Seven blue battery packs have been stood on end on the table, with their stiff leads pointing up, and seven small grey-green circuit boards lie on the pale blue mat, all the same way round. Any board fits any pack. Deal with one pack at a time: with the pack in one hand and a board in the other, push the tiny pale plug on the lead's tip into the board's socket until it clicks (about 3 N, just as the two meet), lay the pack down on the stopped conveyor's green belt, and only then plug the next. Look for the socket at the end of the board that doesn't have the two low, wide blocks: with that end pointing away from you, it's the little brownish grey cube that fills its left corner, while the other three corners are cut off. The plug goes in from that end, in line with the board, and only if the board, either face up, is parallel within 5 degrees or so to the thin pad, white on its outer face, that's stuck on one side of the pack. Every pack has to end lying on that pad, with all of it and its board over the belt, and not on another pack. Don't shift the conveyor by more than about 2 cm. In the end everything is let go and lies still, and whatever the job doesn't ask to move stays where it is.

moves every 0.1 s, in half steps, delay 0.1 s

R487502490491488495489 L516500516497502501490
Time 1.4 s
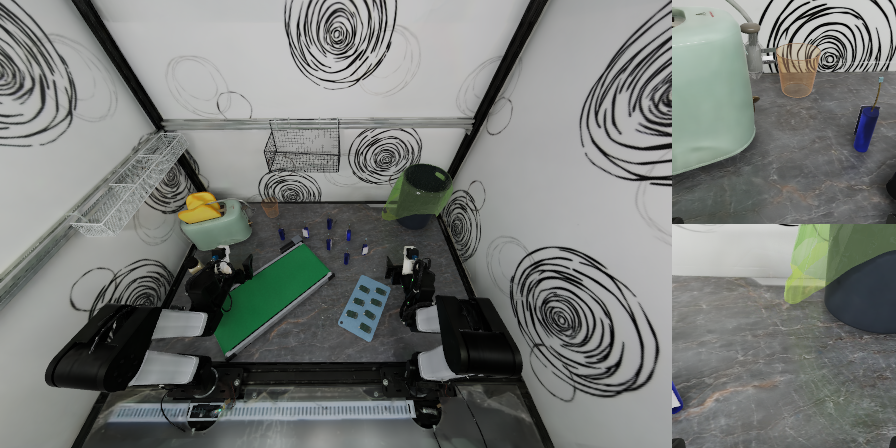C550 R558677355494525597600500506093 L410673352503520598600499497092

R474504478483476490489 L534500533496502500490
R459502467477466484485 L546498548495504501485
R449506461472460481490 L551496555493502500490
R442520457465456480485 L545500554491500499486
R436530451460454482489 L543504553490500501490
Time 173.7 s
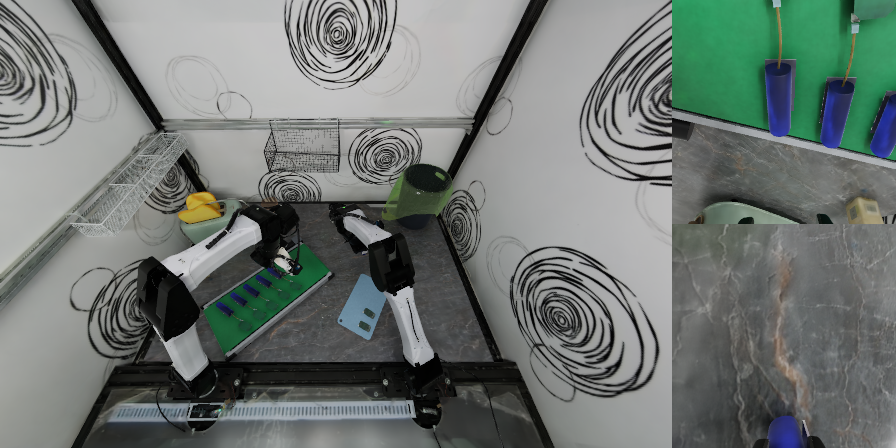C550 R530692376547587516534499406020 L442667343475596514453501412030

R500488500500452500490
R495482509501444503490
R491476516504440505490
R490472522507440504490
R490470525509440505490
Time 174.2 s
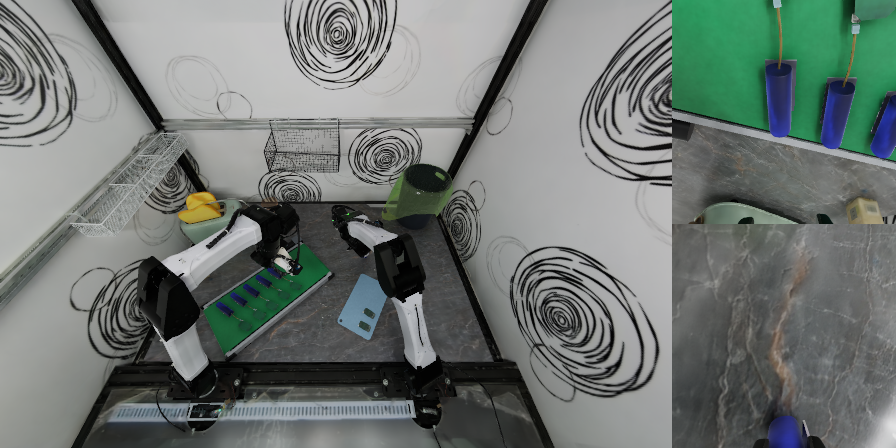C550 R531692373543587523556494417020 L442667343475596514453501412030

R491468527510438506490
R490470525510438506490 L526506511496496486500
R489468524510438506490 L554510522494492471500
R485472526512438507490 L578510533493486457500
R484478528512436507490 L592506537495484449500
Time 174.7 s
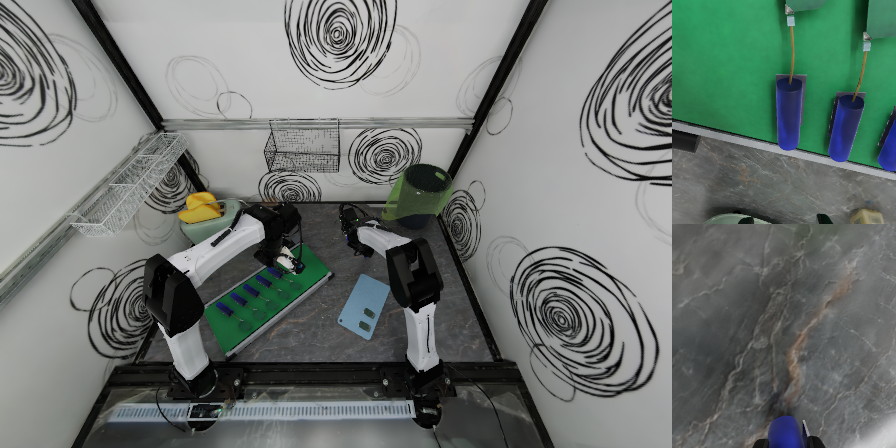C550 R531690373529589535583494445020 L446669345480597512454501411030

R485486526510436506490 L595500536494482446500
R483488525510436506490 L595500539493480443500
R483488525512436507490 L597500540492480442500
R482484524514436508490 L597500540492480442500
R480482523516436509490 L599498541493480440505
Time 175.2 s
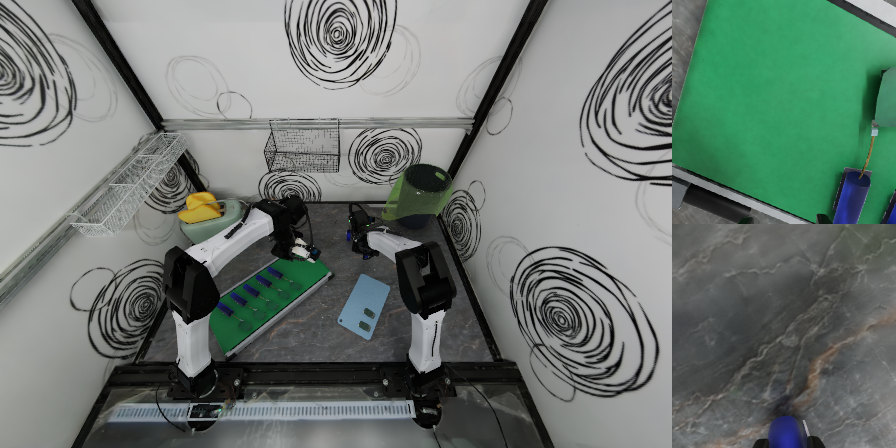C550 R531692373514591540597495478020 L462672351508599506465509407030

R480480523516436509490 L601494544493480440505
R481480521514440508490 L603492545494480439500
R480482519514444508490 L604490548494480439500
R482482515512460507490 L578484538497484452500
R484488512512474507490 L571482536498486455500
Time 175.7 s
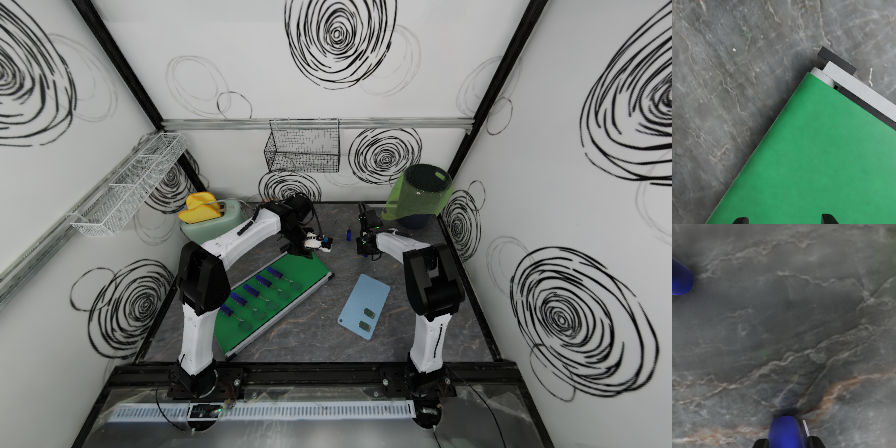C550 R531693375499591542600498508020 L477676356534594503478511403035

R484494512512484507490 L567480536499488458500
R487498511512490507490 L565486535499488458500
R491498508510492506490 L550490526498492467500
R493500505508494507490 L544492523498492471500
R494500503506496506490 L541490521497494473500
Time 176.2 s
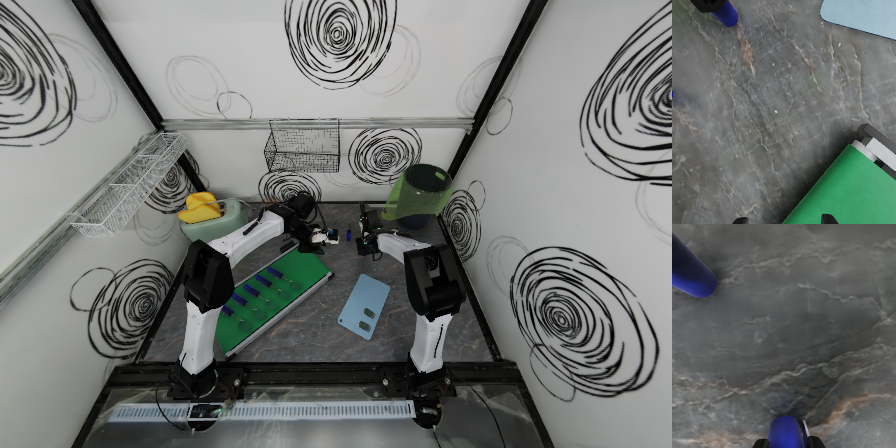C550 R529693376494589544598498518020 L487676361552585505488513402035

R495502501506496506490 L539492520498494476500
R495502501504496505490 L535496515497496477500
R495504501504496505490 L531494513499496478500
R496504500504498505490 L530494512498498480500
R496506500504498505490 L531492513499498481500
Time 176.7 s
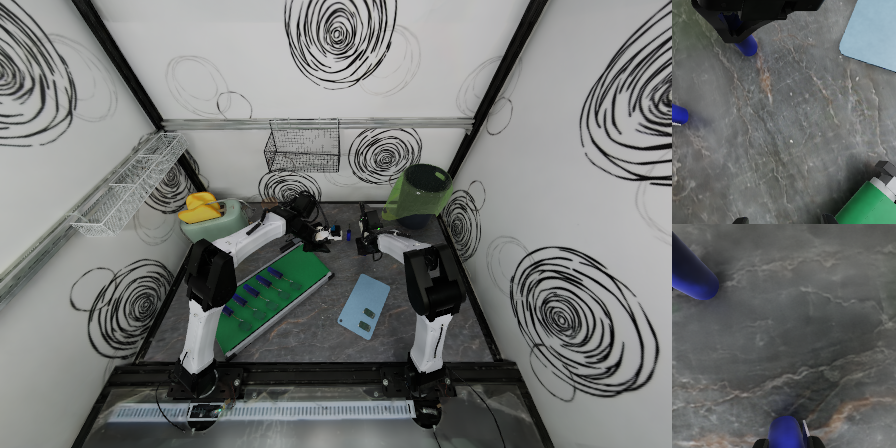C550 R529693376493589545598498518020 L492676364560579506494513401035

R496506500504498505490 L531492513499498481500
R496506500504498505490 L526490511501500482500
R496506500502498504490 L521488508501500487500
R495506497 L516490505502502489500
R496506495 L514490504501502491500
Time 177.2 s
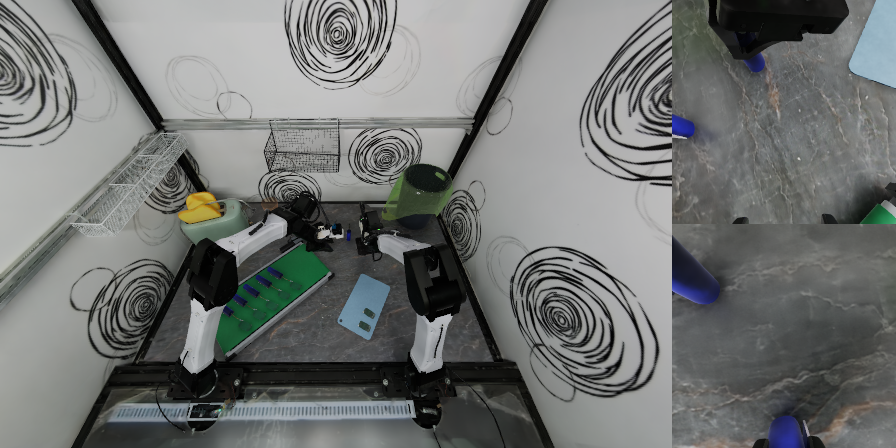C550 R529693377493588547598499518020 L495676366564576507497512401035

R496506495 L511490504501502491500
R498506496 L512490503501502491500
R498506496 L510492503502502492500
R499506495 L508494502
R499506495 L503496502
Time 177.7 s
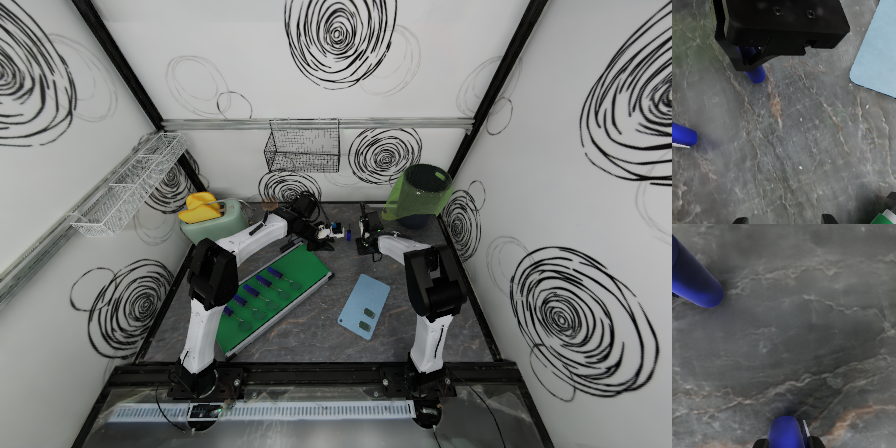C550 R529693377491587548598499519020 L496675366567574507496512401035

R499506495
R500506496
R500504496
R500504496
R500504496
R500504496
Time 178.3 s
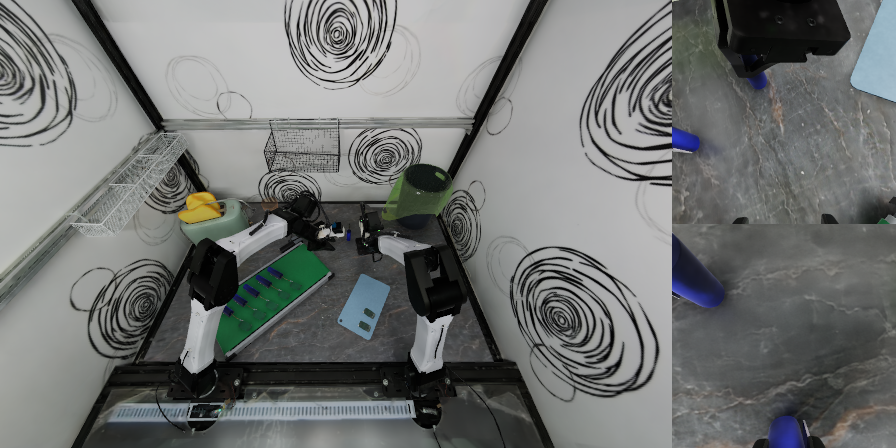C550 R529693377491587548598500519020 L497675366568573507496513401035

R500504496
R500504496497500501532
R500504496497500501532
R501502498500500500526
R501490514507500500500
R500486521510502499500
R500486521510502499500
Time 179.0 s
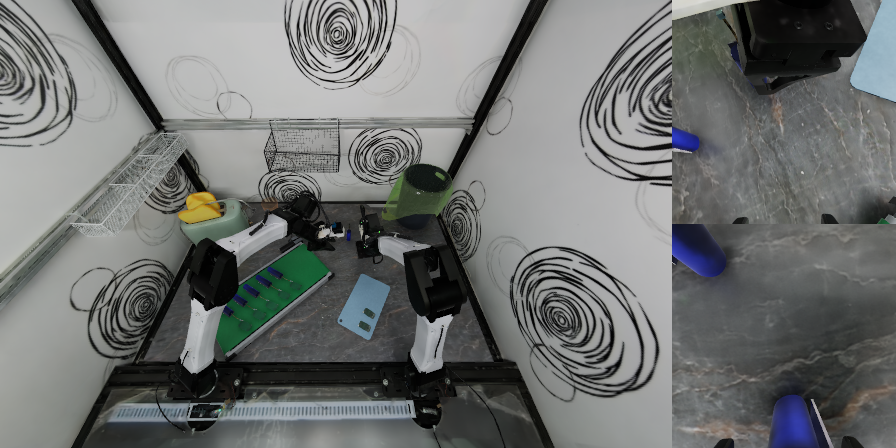C550 R528695373490590543598501520051 L497675366568573507496513401035

R503464511509502501500
R505442499507502500500
R507420481507502500500
R508396466507502500500
R508396466509502501500
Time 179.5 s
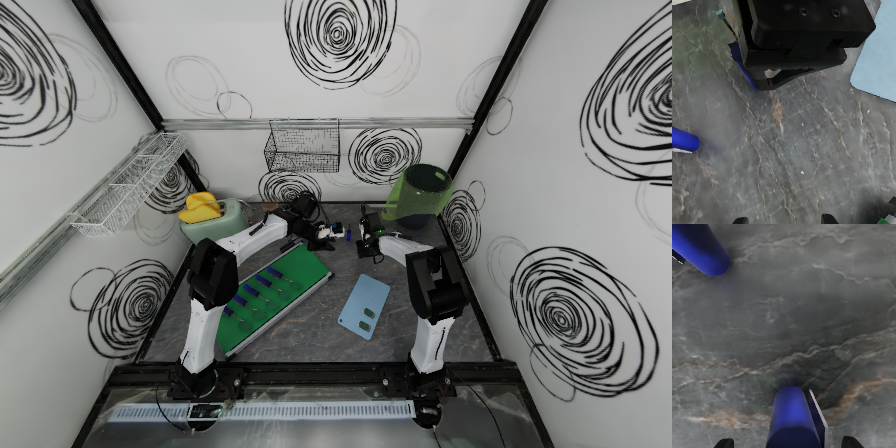C550 R529691372490589544598501520051 L497675366568573507496513401035

R512430442504492500500
R514468420501480498500
R512492403497472498500
R506496402500468500486
R504492410503466502486
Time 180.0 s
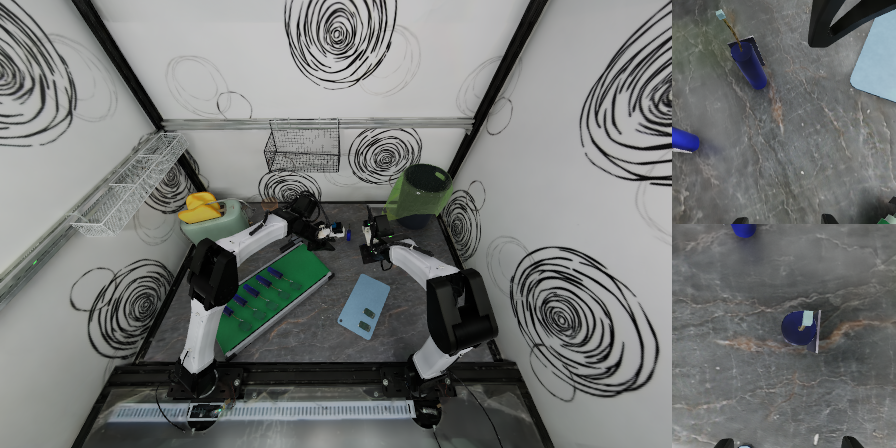C550 R531682360487589544596500528048 L497675366568573507496513401035

R503494414505464503492
R501494418507464504500 L519504507498496492500
R499496418509462505500 L539508513497494482500
R497496417509462505500 L555510520495490472500
R497498417509462505500 L567514525495490465500
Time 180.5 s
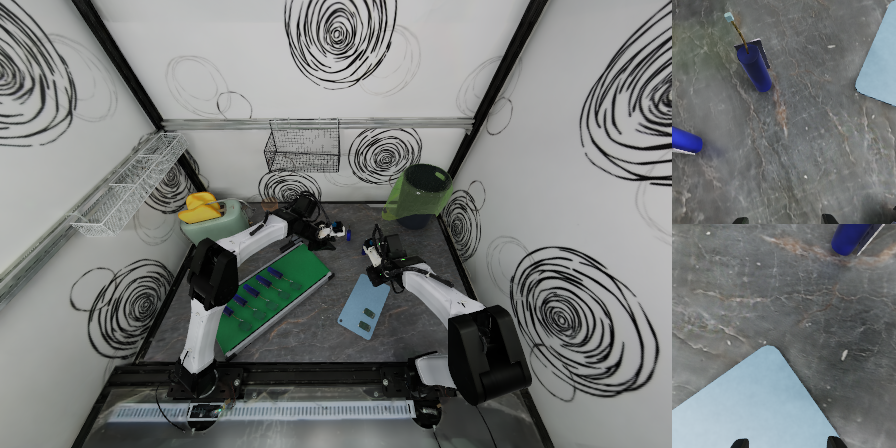C550 R533684342479589540589501545038 L497675367569572508498512401035

R498498416507462504500 L572516523494490462500
R498502411504462505500 L574512524495492460500
R498506407502458504500 L573508526495490456500
R497510408501458503500 L568504526498490455500
R498510416500462504500 L561502522499490458500
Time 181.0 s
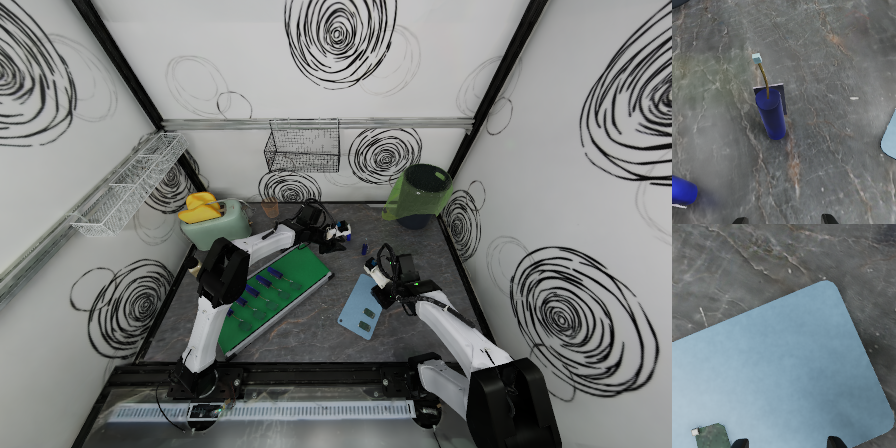C550 R534685326469587539578500563038 L507681370580559511508507401035

R495512428498462503500 L555500520501492459500
R495514440498466503500 L547494518502492460500
R493514448498468503500 L540492514503494463500
R493514452498472503500 L534492513503494467500
R493506464500478504500 L531488511504496472500
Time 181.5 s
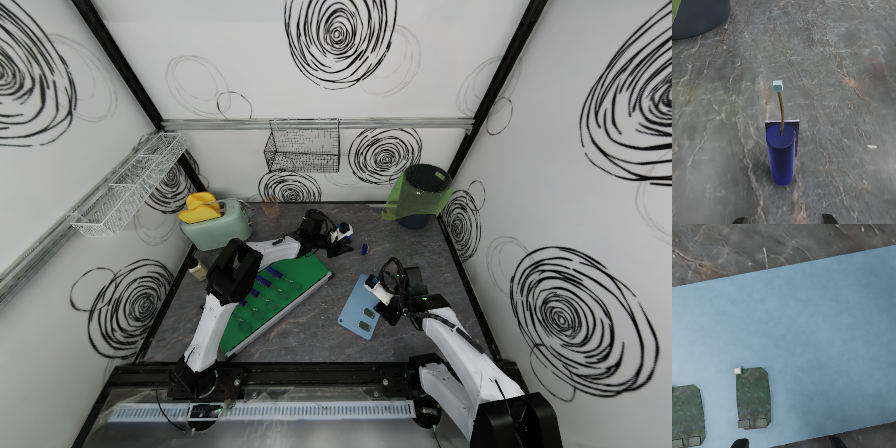C550 R535688314461587531562500578038 L515685373589542516518501402035

R493508473499484506500 L527490509504498477500
R494512478499490506500 L525492505505498480500
R493516480497494505500 L523498504504500481500
R493516484500496504500 L522506501503500483500
R493510492 L520508502502500485500
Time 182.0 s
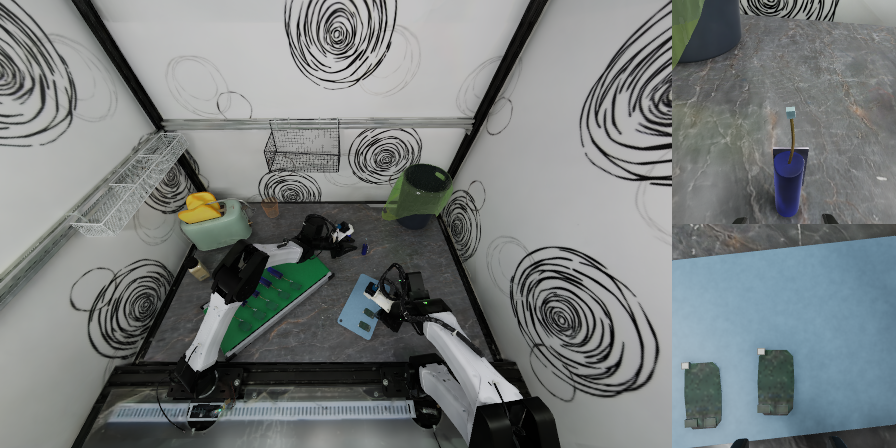C550 R535691310459587527557501582038 L518685374593532519521499402035

R491504495501496505500 L516504500503500488500
R492498498501498505500 L512498500503500490500
R492496498501498505500 L510494499504502493500
R491496495 L510496499506502494500
R492498493 L510498499505502496500
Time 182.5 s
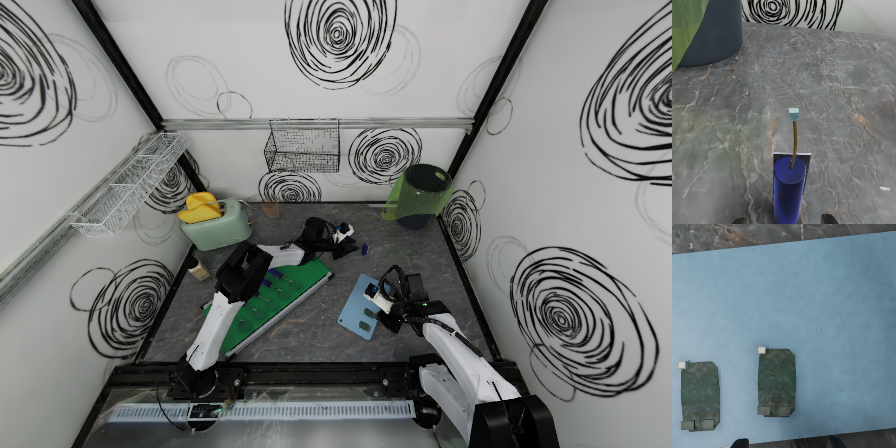C550 R535692310459587528556500583038 L519686374594528520522497402035

R492498493 L507500500
R494498494 L505502499
R495496497
R497498498 L502496501
L501494503
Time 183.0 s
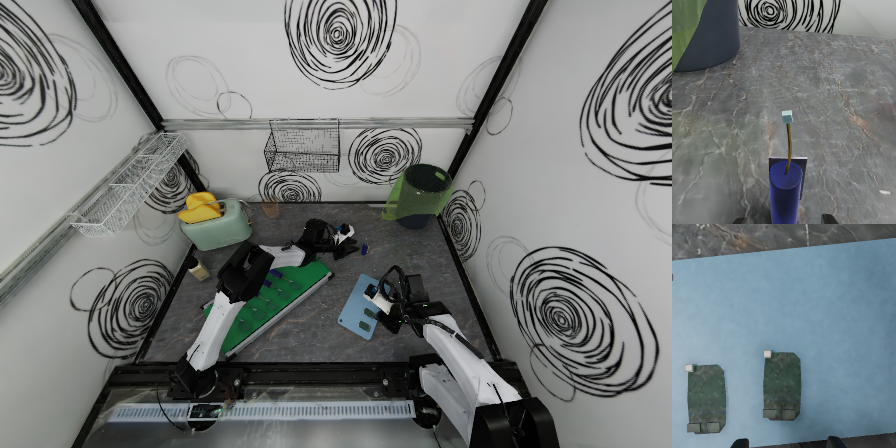C550 R534692310457586528556501583038 L520686374594527519521498402035

L501496503
L501496503
L501496503
hold
hold
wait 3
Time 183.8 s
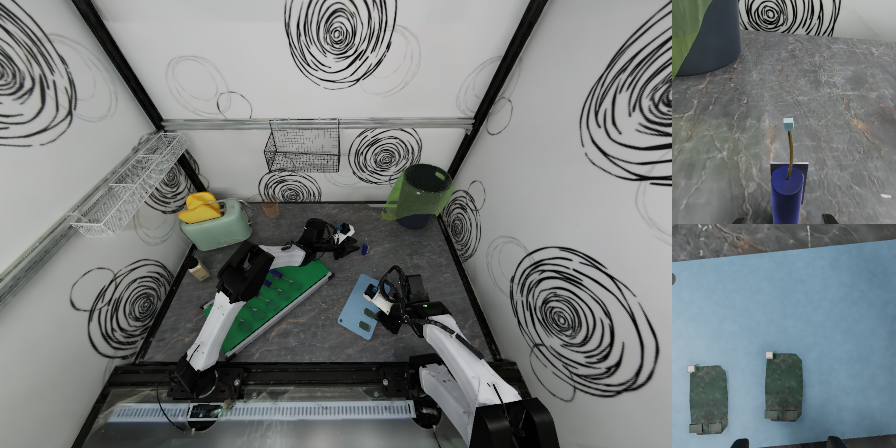C550 R534692310456586528556501583038 L520685374595526520521499402035

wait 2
R486512508 L512514503
R473522515 L523522504
R471522518 L524524502
R480526523 L523528500
R487522527506506497500 L521524503497500501500
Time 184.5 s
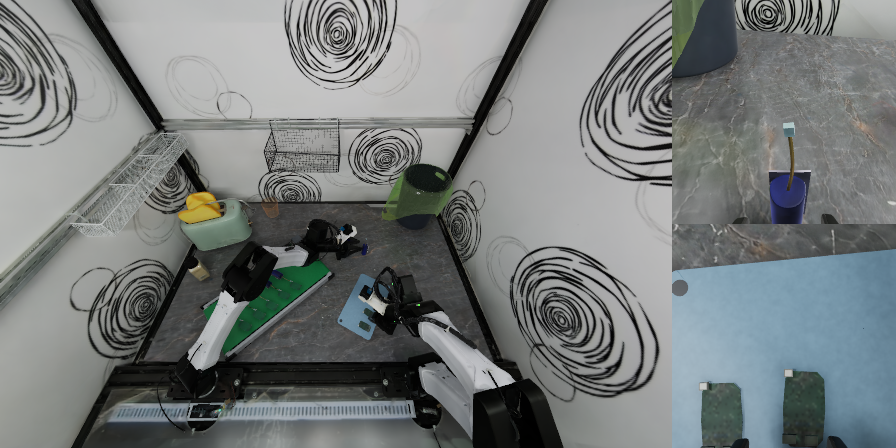C550 R530695309455586524554505584038 L523688375595526518519499402035

R488520530509504496500 L520518509
R491514527509504496500 L514514508
R499512522509504496500 L511514504
R503512518509502496500 L511514504
R505516512506502497500 L513512505
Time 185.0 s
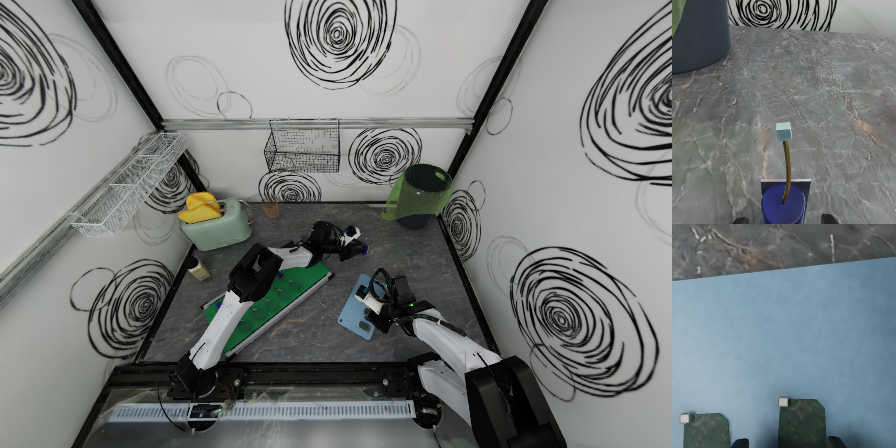C550 R528699311455586525555504583038 L527690375595526517518499402035

R506518510505502496500 L511514504
R507514511505502496500 L510516503
R510510510506502497500 L509514505
R510510506 L506512506
R510508503 L501508505
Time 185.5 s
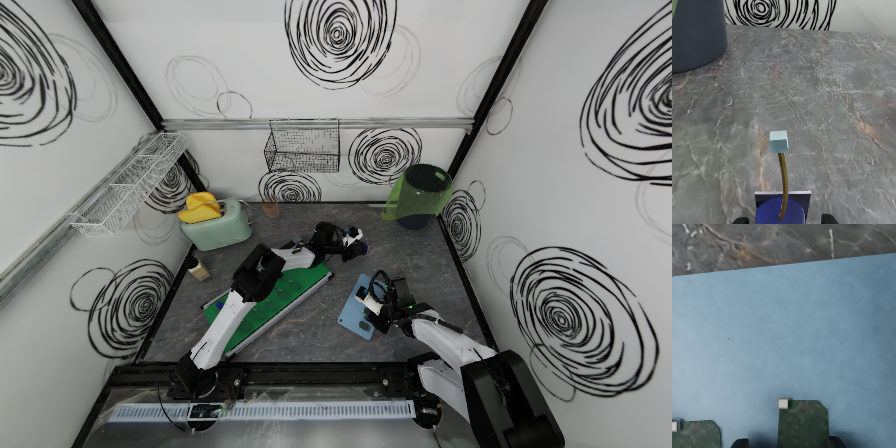C550 R528701311455585527555503583038 L529692375595526517518499402035

R510506503 L500506504
R510506503 L500506504
R510506503 L500506504
R510506503 L501504503
R508506502 L501504503
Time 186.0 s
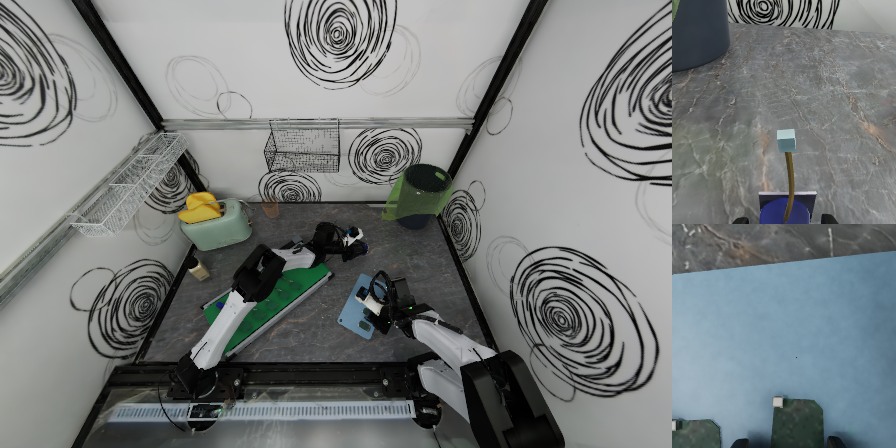C550 R528701312455585527556503583038 L529692376595526518519498402035

R506506501 L500504500
R506506501
R506504501
R504504500
R504504498
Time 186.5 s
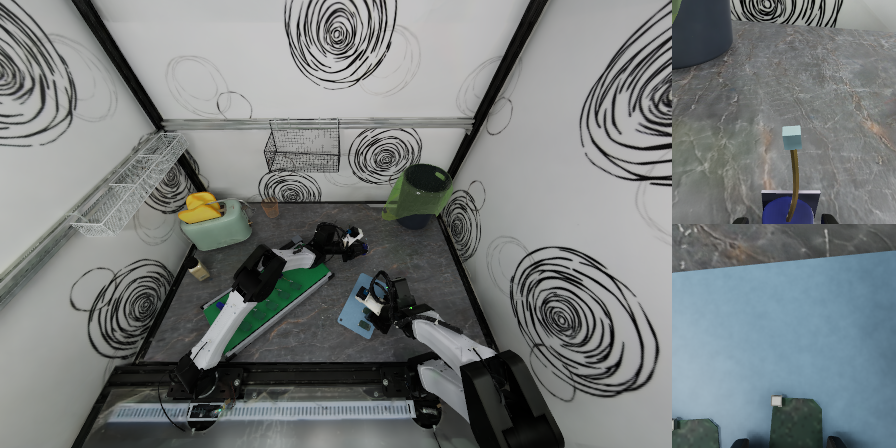C550 R528701312455585528555502583038 L529693376595526519520498402035

R504504498
R504504498
R504504498
R504504498
R504502498
R504502498
R504502498
R504504498497500498462 L500500500500502500464
R504504498497500498462 L500500500500500500464
R499502495497498501478 L500500500500500500482
R498500496499498502478 L500500500500500500482
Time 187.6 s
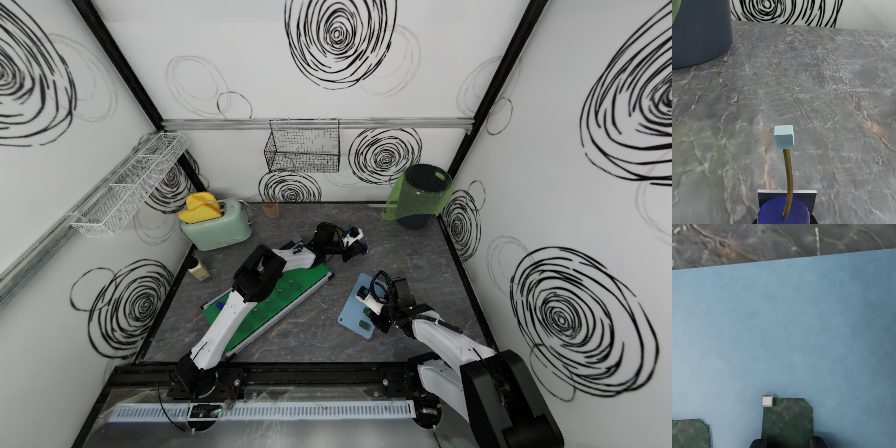C550 R529701313456585530556500583023 L529693376595526519520498402018

R498500496499498502478 L500500500500500500482
R498484496497500501490 L496486500
R498468496496500502490 L492470498
R492448498482506508490 L480448495
R484428504472512516490 L468428491
R465404521467516525490 L446408485513494505490
R450394522463518532490 L433388484528488507490
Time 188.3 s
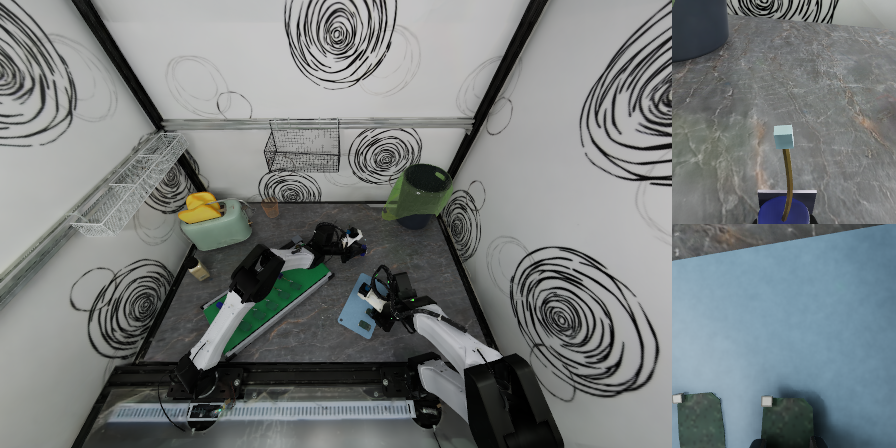C550 R531698311460589522559506580023 L528693374594528518520497402018

R441398514459516534490 L418380490543482509490
R438402511458518536490 L412380500551478508490
R444420505466514531490 L428400509548480505490
R442418508468514532490 L425414510547480506490
R438414511468516532490 L421420505549478507490
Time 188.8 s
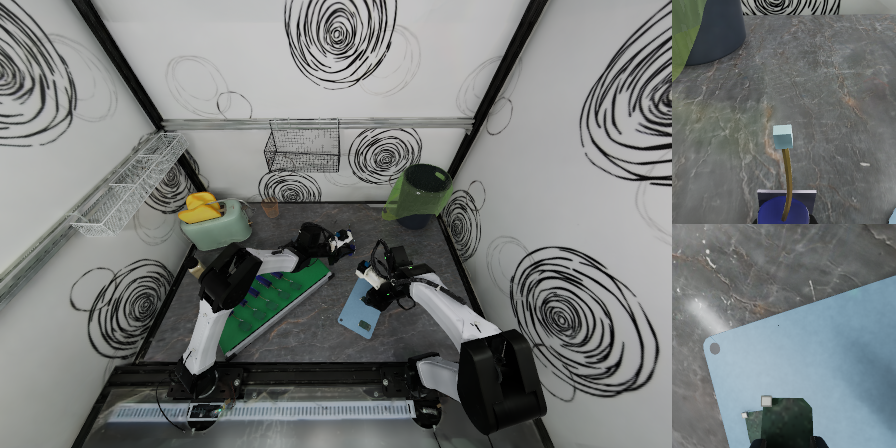C550 R525682316453588506567532567023 L514682367589534529526512404018

R441418514473514531490 L426424504543480506490
R437414517472514532490 L425408505548480505490
R435410513469514533490 L423400506553480505490
R437416512473512531490 L428410505548482505490
R436410511472512532490 L425410503548480505490
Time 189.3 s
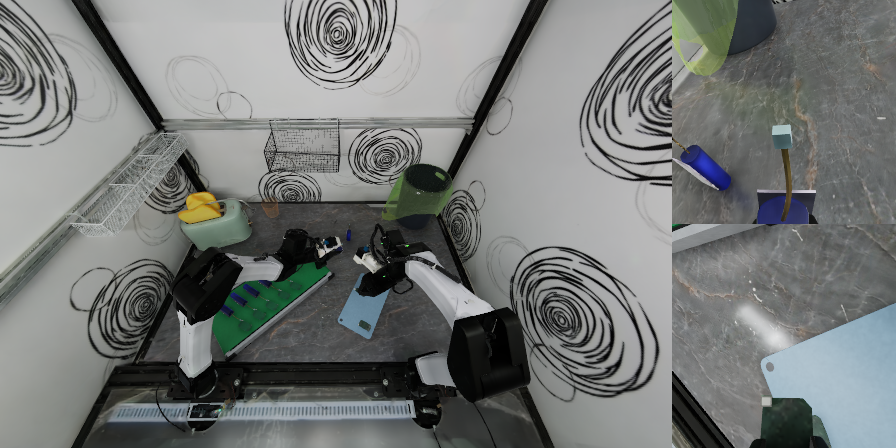C550 R519672321445583495571550550023 L500678363583536543533531411018

R434406510469514533490 L420412502550478506490
R438414511473512531490 L427422499544480507490
R436410511472512532490 L421416501547480506490
R435406509469514533490 L418412499549478507490
R438412511472512532490 L423422497544480507490
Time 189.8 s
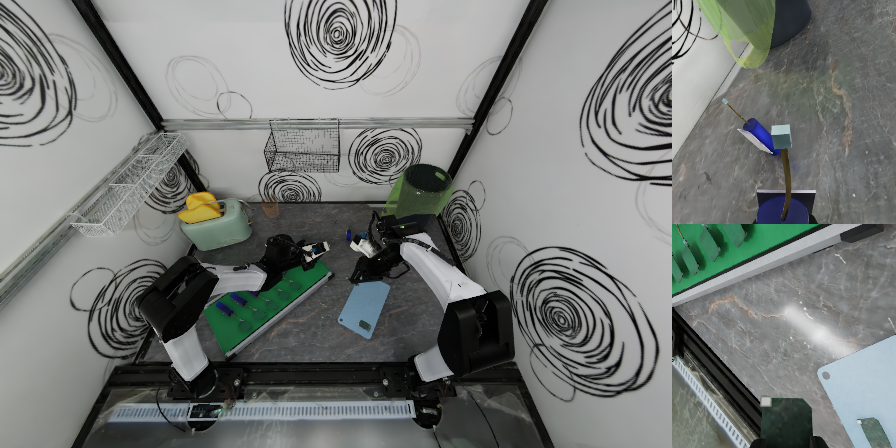C550 R513661324437576486570563533023 L488672360576532557537550422018

R436406511469514533490 L421418496546480508490
R432402509464514535490 L420416495551478508490
R439412509472512532490 L429428496543480506490
R436412507469514533490 L430424494546478508490
R434410503464516535490 L429422491550476510490
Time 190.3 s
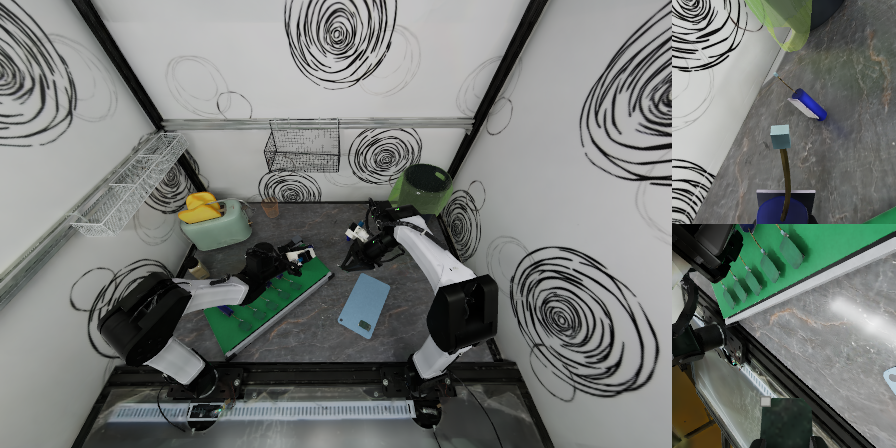C550 R506650328429568480566574515023 L475666357568527568539565435018

R423414506458518536490 L429420482555474513490
R417420503456520540490 L438414480559472513490
R420440495454520540490 L462416483559470513490
R424452496458520541490 L480422482558470512490
R442462497468514535490 L491432488546478508490
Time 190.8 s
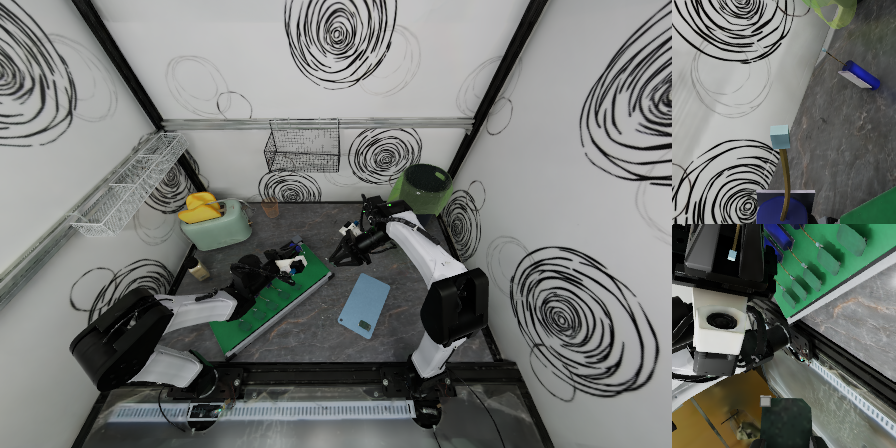C550 R497643329419554475558580487023 L465660353557516581537583458018

R450458503488508530490 L487438495536482502490
R454448508503502527490 L481448501524484498490
R456452505508498526490 L482460499516488496490
R459456499508496523490 L486466496512492495490
R464458498508496523490 L490468494509494496490
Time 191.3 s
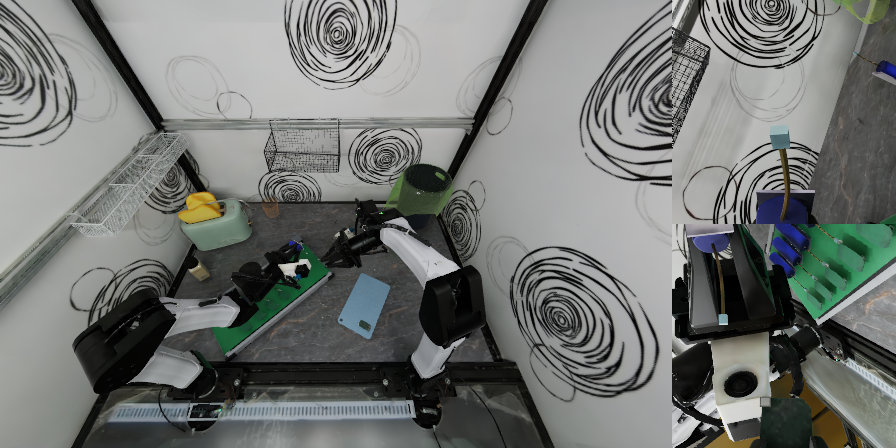C550 R490645330414545475551580468023 L467655351550505586535590474018

R468458500509496521490 L491468495509496496490
R467462502509494521490 L491468495509496496490
R467462502509494521490 L489468496509496496490
R469462501509492521490 L491468495509496496490
R473462498508492518490 L491468495510496494490
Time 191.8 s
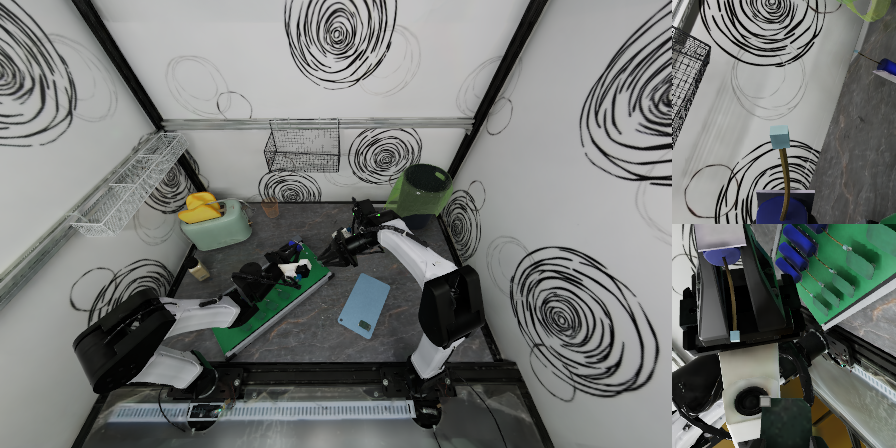C550 R487646331414544476550580468023 L467655351550505587535590475018

R476464498508492518490 L491474495507498495490
R477462496508492518490 L493482496506498497490
R477462496508492518490 L496490500
R477462496508492518490 L497494501
R480464498506494517490
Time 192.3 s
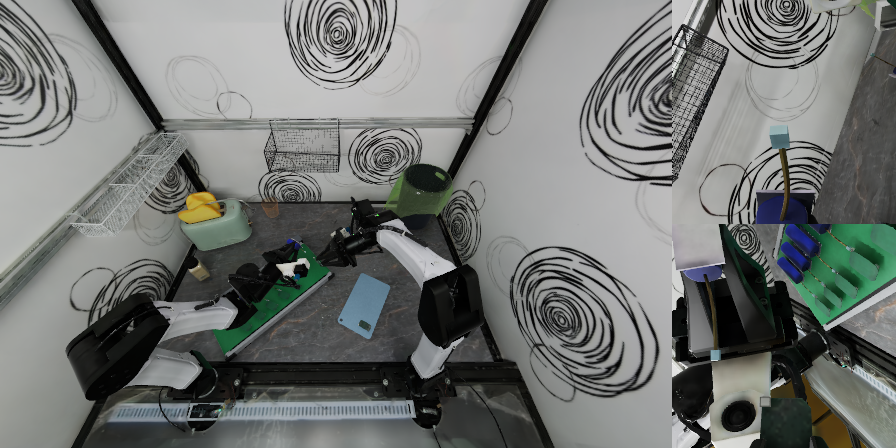C550 R487646331413544476550581468023 L466651350549501587536591478019

R487468499505496515490
R493478500504498509490
R497486501
R498492499
hold
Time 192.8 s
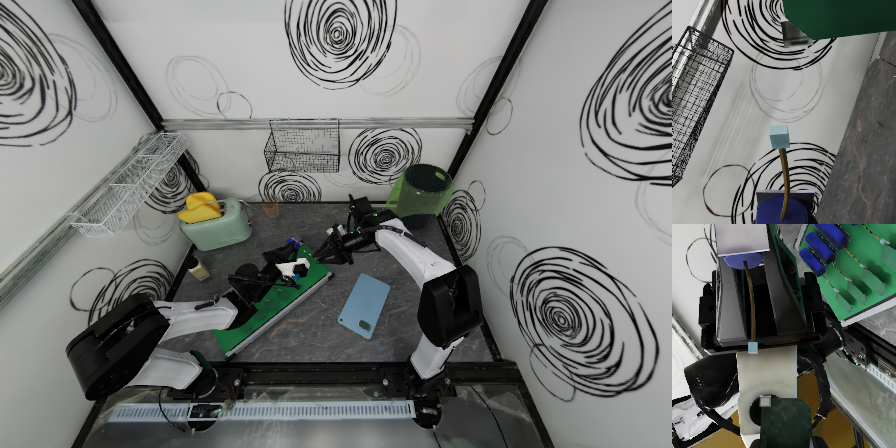C550 R484641331411538475544585471023 L466651350549500587537591480019

L500504500
L500504500
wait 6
L504502498
R503498499 L506502497498502499490
L510502494498504499490
L514502492
L515502490498506499490
L514502492
R501506503 L510502494
